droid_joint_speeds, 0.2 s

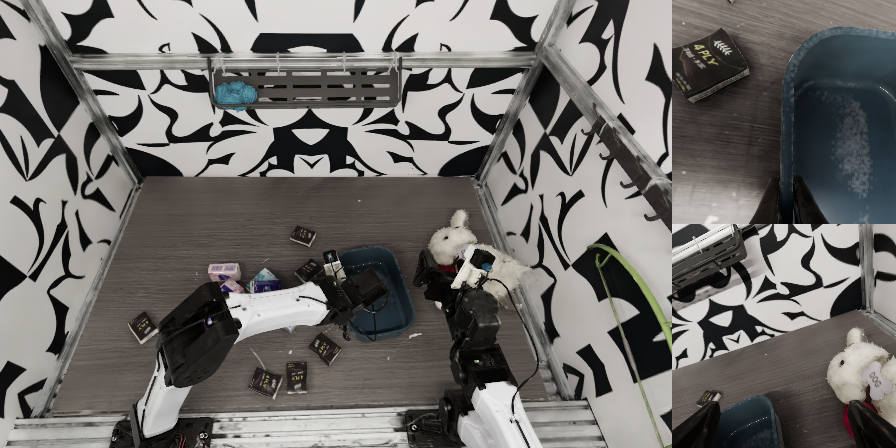R joints 5 32 15 9 3 21, 289 -293 214, 99 1 -13, -4 -94 -34, 87. L joints -63 121 89 -36 -29 -70, 292 -79 56, 58 -5 -81, 17 -97 19, 6. Camera -117 -31 879, 61 -4 -79, -4 -100 2

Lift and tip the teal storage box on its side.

[0.00, 0.00, 0.00, -0.01, 0.00, 0.00, 0.00, 0.22, 0.11, 0.26, 0.16, 0.14, -0.04, 1.00]
